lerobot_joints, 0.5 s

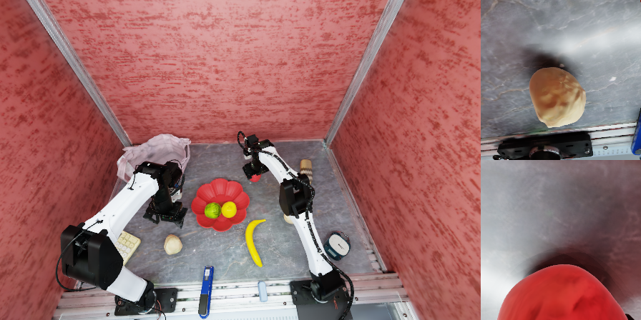R joints 20 150 140 -71 -1 -3, 502 -117 29, 13 5 -99, 40 -91 0, 63. L joints -18 95 82 -91 2 -5, 222 228 154, -25 4 -97, -21 -98 1, 88. Camera -62 -17 865, 62 -3 -78, -5 -100 0
{"right_j1.pos": 19.7, "right_j2.pos": 150.3, "right_j3.pos": 139.8, "right_j4.pos": -70.8, "right_j5.pos": -0.9, "right_j6.pos": -3.4, "right_grip.pos": 66, "left_j1.pos": -17.7, "left_j2.pos": 94.8, "left_j3.pos": 81.8, "left_j4.pos": -90.9, "left_j5.pos": 2.2, "left_j6.pos": -5.3, "left_grip.pos": 92}

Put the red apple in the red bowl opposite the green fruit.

{"right_j1.pos": 19.6, "right_j2.pos": 149.4, "right_j3.pos": 138.9, "right_j4.pos": -70.1, "right_j5.pos": -1.0, "right_j6.pos": -3.5, "right_grip.pos": 23, "left_j1.pos": -17.7, "left_j2.pos": 94.8, "left_j3.pos": 81.8, "left_j4.pos": -90.9, "left_j5.pos": 2.2, "left_j6.pos": -5.3, "left_grip.pos": 93}
